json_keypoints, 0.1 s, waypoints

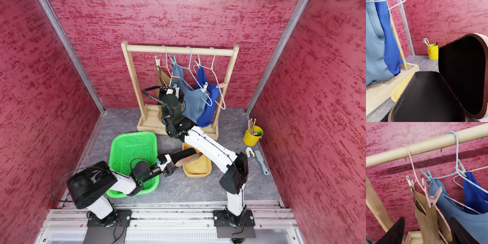R 453 11 458, 100 -2 7, 0 -98 -21, 62. L 238 -16 167, 47 -88 3, -87 -47 -15, 61. Camera -120 -26 899, 64 -3 -77, 0 -100 3
{"right": {"points": [333.3, 12.4, 449.1, 452.9, 50.7, 466.6, 452.9, -29.7, 449.0]}, "left": {"points": [181.3, 89.8, 163.5, 203.0, -34.9, 160.5, 273.5, 3.5, 173.0]}}

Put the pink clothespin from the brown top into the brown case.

{"right": {"points": [336.9, 10.7, 456.2, 456.8, 46.4, 477.2, 455.9, -33.0, 457.4]}, "left": {"points": [180.9, 88.7, 162.1, 209.0, -33.1, 160.9, 269.1, 0.6, 171.1]}}
